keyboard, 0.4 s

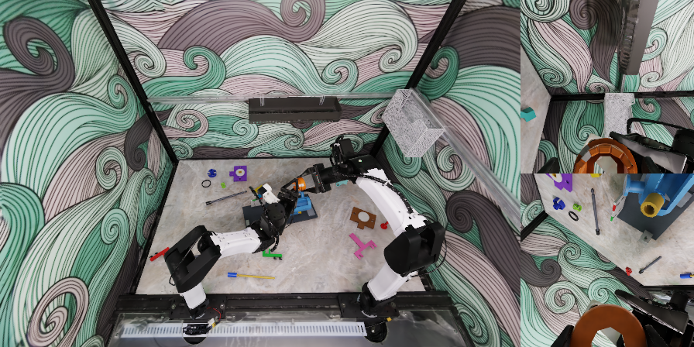R 144 635 474, -76 63 17, 27 55 -79, 49. L 114 641 466, 44 -5 90, -2 -100 -5, 60. Camera 905, -2 77 64, 100 2 0

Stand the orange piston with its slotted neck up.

R> x6 L> f2 x1
